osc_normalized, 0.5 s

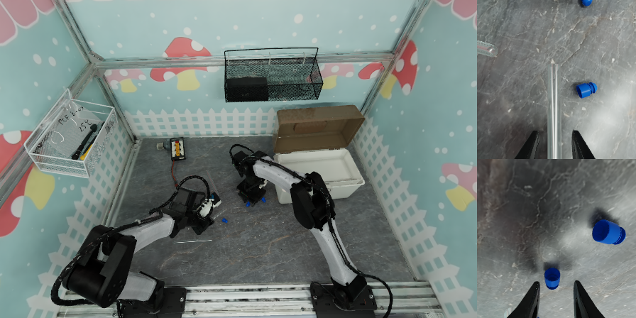R 344 -16 27, -13 7 -99, -63 -77 2, 29. L 269 145 35, 33 -44 -83, -78 -62 2, 33. Camera -108 29 884, 62 0 -78, -1 -100 -1

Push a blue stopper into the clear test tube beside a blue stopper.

[0.000, -0.001, -0.057, 0.003, 0.007, 0.008, 0.36, 0.001, 0.000, -0.082, 0.003, 0.001, -0.002, 0.27]
